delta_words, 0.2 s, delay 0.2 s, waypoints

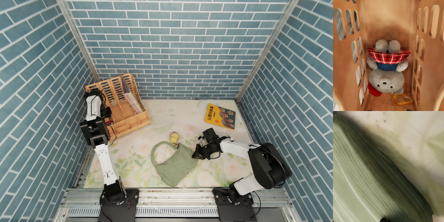R 179 846 334, -58 82 -2, 80 57 -18, 3. L -415 776 569, -4 100 5, 88 1 47, 31. Camera 882, 0 77 64, 100 -1 0

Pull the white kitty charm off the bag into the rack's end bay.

R right 18 down 18 near 18 tipnear 3 tipright 4 open 1 L down 70 near 10 tipnear 2 tipright 2 close 16
